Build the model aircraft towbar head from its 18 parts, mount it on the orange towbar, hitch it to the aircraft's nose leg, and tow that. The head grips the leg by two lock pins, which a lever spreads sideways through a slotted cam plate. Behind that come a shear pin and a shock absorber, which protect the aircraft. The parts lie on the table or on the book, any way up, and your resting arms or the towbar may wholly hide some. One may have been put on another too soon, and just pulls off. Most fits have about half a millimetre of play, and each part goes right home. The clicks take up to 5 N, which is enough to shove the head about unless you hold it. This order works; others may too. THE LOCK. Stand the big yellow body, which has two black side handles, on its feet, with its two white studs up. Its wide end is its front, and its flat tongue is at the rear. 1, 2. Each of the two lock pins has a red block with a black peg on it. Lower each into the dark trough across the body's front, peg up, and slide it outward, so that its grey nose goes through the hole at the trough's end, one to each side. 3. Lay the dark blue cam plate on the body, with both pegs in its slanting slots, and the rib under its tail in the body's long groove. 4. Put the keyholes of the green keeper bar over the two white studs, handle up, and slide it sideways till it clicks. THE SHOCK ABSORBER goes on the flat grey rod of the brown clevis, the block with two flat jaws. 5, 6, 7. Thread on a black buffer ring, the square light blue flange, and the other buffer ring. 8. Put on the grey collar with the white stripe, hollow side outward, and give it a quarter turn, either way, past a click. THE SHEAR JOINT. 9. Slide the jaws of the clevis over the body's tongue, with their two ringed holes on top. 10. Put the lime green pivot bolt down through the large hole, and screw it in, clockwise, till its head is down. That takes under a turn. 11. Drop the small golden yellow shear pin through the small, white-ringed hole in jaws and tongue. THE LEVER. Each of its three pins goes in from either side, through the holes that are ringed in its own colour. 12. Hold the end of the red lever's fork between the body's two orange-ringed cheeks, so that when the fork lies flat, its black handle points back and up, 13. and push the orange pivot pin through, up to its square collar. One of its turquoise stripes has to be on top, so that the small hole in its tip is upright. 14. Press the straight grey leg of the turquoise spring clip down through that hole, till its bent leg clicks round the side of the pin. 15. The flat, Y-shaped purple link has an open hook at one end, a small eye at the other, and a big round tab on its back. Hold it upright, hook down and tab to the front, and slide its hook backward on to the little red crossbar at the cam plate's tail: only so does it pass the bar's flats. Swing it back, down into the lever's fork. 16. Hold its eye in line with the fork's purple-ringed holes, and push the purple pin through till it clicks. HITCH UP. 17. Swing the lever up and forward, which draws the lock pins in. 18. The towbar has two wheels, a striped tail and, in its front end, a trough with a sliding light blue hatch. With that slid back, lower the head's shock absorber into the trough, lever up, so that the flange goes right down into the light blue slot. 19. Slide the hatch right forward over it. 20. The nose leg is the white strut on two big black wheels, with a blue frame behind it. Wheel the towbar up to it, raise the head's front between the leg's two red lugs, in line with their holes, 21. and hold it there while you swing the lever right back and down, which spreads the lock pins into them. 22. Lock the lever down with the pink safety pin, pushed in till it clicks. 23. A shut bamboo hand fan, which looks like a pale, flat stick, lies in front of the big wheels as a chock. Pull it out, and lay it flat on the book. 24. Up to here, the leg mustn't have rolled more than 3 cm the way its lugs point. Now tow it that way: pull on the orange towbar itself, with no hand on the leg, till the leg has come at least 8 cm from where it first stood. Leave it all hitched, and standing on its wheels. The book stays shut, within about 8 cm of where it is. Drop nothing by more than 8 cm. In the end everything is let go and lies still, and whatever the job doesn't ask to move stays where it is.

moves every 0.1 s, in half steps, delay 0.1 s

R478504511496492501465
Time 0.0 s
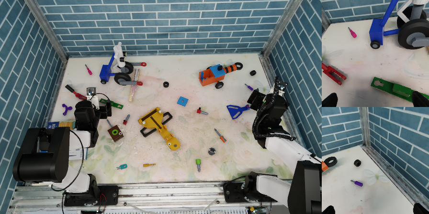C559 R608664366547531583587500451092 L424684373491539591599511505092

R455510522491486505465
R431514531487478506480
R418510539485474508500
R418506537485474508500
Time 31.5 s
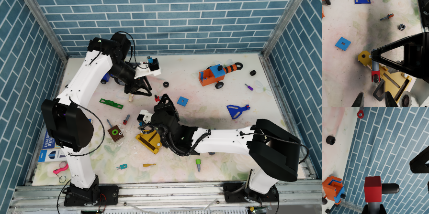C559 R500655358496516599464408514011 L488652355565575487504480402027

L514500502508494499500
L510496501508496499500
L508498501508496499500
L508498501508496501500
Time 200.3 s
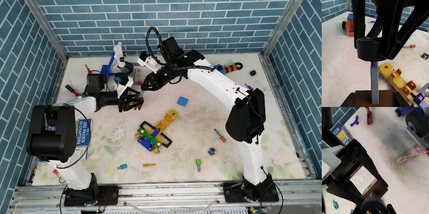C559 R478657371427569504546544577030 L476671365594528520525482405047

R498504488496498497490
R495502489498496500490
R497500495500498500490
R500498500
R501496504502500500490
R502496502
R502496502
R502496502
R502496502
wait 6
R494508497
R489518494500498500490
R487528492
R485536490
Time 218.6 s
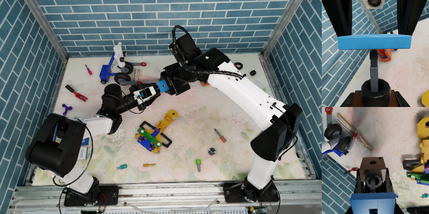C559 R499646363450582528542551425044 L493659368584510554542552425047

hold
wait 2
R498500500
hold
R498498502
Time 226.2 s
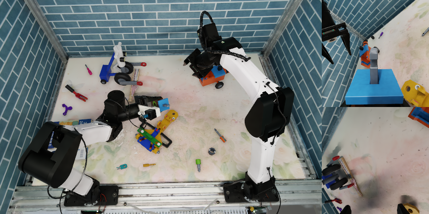C559 R531661398467585540571551450054 L498664351592518536512573433047

R573508559521478481500 L506516460511518510490
R574506561521476481500 L505516462509518509490
R574506561521476481500 L505516462509516509490
R577506557521476481500 L503514466507514507490
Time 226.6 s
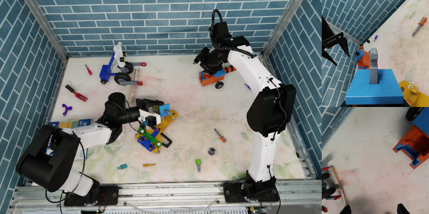C559 R542664404471586542578547458054 L499666348593520531505577436047

R577508553519478480500 L502512468505514507490
R576506551519478480500 L502512474503512505490
R578506551519476478500 L501510480501510504490
R580506548519476478500 L501508482500508502490
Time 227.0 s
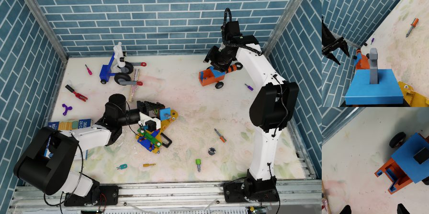C559 R555668410476587544585541466054 L499666345594521528500580440047

R582508546517478478500 L500508486498506502490
R583508544517478478500 L500506488
R585508542517478478500 L499506490
R583508540515478478500 L499506490
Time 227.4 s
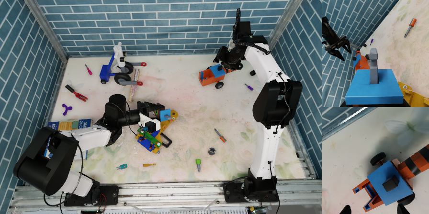C559 R568672414481587545591534474054 L499667344594521527499580440047

R584508536515478478500 L499506490
R586508534515478478500 L501504494
R585510530513478478500
R589510529513478478500
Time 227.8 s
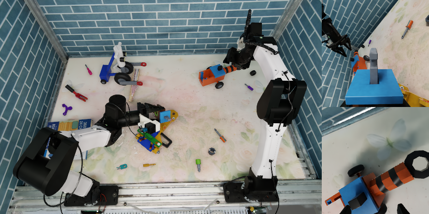C559 R584676418486587547596524483054 L499667343594522525498579439047

R589512527511478477500
R589512525511478477500
R590512523511478477500
R590514519511478479500
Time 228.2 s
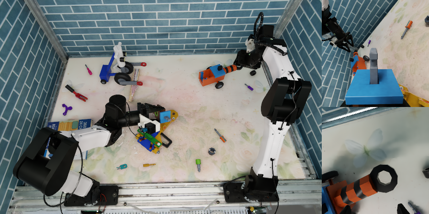C559 R598680419491588547598515490054 L499667343594522525498579439047

R583514516509478479500
R579516515509480481500
R568514516508480483500
R557514514508482485500
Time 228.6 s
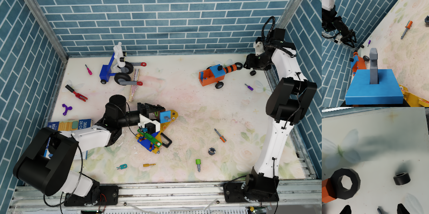C559 R609684419495588547600508496054 L499667343594522525498579439047

R548510515510484487500
R532502515510488489500
R524506514509490493500
R519514511507492495500
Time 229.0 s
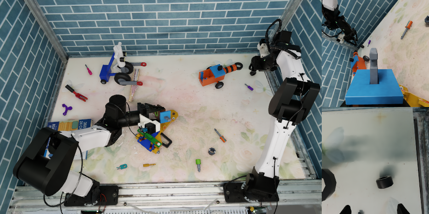C559 R615685419497587548600502501054 L499667343594522525498579439047

R517522508505492497500
R517524506503494496500
R517524506503494496500
R516526504502494498500
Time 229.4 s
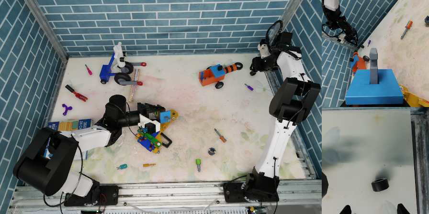C559 R616687420498587549600500503054 L499667343594522525498579439047

R516526504
R514522504
R511516506
R505512505
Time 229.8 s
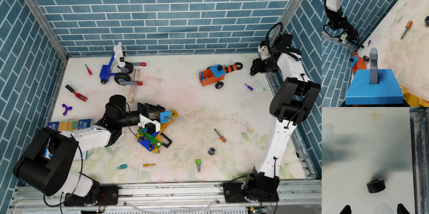C559 R618689419499587549600499504054 L499667343594522525498579439047

R503508505
R503508505
R503508505
R501508504
